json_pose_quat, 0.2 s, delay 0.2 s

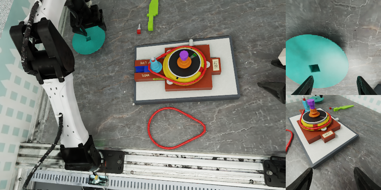R 259 -216 111, 47 75 -47, 84 -54 -1, 71. L 471 355 62, 0 0 -100, 22 -98 0, 70. Camera -1 3 712, 31 21 -93, 7 -98 -20
{"right": {"position": [0.259, -0.216, 0.111], "rotation": [0.252, -0.753, -0.410, -0.448], "gripper": 0.071}, "left": {"position": [0.471, 0.355, 0.062], "rotation": [0.001, 0.994, 0.109, -0.002], "gripper": 0.070}}

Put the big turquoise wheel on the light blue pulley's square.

{"right": {"gripper": 0.072}, "left": {"position": [0.476, 0.358, 0.046], "rotation": [-0.001, 0.981, 0.194, 0.001]}}
